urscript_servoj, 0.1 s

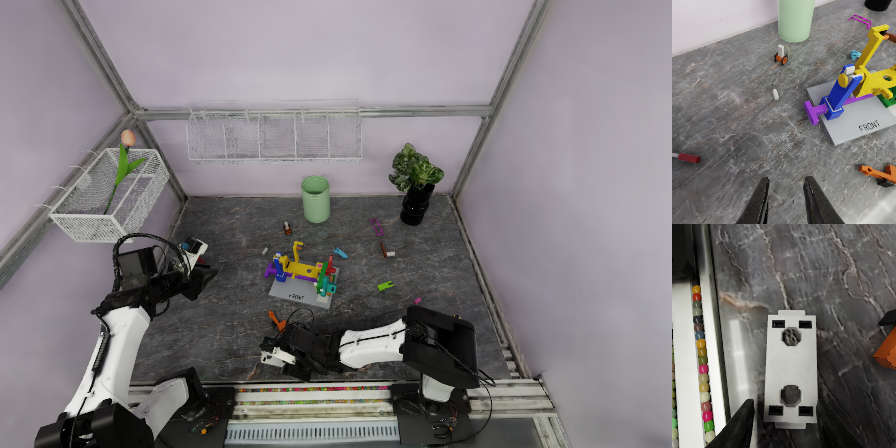R joints 75 96 44 -1 -3 -2, 94 72 25, 12 59 -80, 98 -21 -1, 48. L joints 17 57 44 -36 36 35, 287 284 186, 67 -43 -61, -54 -84 -1, 23. Camera -117 -55 878, 63 -1 -77, -2 -100 0
servoj([1.3103, 1.6822, 0.7599, -0.0149, -0.0447, -0.0363]) # right
rq_move(121) # right
servoj([0.2884, 0.9980, 0.7719, -0.6216, 0.6290, 0.6098]) # left
rq_move(189) # left

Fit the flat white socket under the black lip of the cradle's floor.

servoj([1.2988, 1.7197, 0.7731, 0.0469, -0.0456, -0.0389]) # right
rq_move(120) # right
rq_move(188) # left
